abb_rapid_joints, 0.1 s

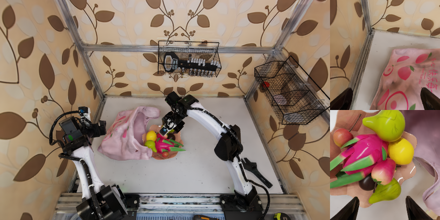R joints 40 132 132 -76 -16 -99, 348 55 158, 1 36 -93, 62 73 28, 67. L joints 35 62 54 -30 27 15, 307 430 254, 84 4 -55, 10 -99 7, 93. Camera -140 83 917, 63 -1 -77, 0 -100 1
T_ROB_R: MoveAbsJ [40.4,132.1,131.8,-75.7,-15.5,-99.2], vmax, fine, tool0;
T_ROB_R: g_MoveTo 66.9;
T_ROB_L: MoveAbsJ [34.8,61.6,54.0,-29.8,26.6,14.5], vmax, fine, tool0;
T_ROB_L: g_MoveTo 92.8;

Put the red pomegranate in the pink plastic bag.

T_ROB_R: MoveAbsJ [42.0,133.6,124.5,-64.5,-14.8,-101.3], vmax, fine, tool0;
T_ROB_R: g_MoveTo 66.3;
